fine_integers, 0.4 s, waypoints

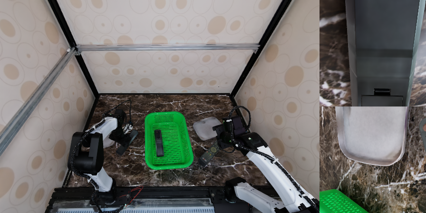R 253 -255 191, 58 4 -81, -77 -29 -57, 72. L 280 285 56, 0 1 -100, -50 -87 -1, 76. Camera -129 65 881, 65 -1 -76, -1 -100 1
25322,-25541,19071,-21533,15742,-6599,7210,27989,28457,5630,-30253,8050,78,7557

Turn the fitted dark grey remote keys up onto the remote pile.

25326,-25526,19078,-21541,15723,-6594,7198,28603,27823,1388,-30272,8087,24,7686
